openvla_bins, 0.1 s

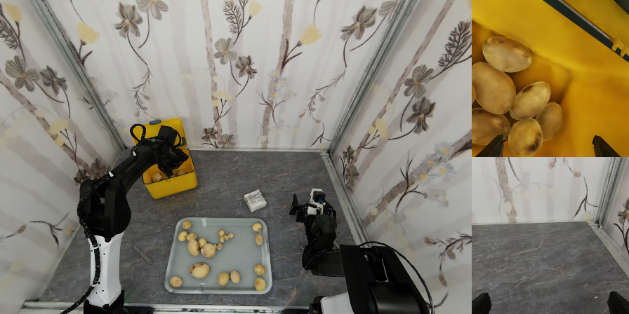R 277 161 771, 11 -62 78, 99 8 -8, 95. L -257 40 901, 8 30 95, 65 -74 18, 73. Camera 803, 1 -68 -73

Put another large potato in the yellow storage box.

128 128 128 128 128 128 255 128 128 128 128 128 128 199
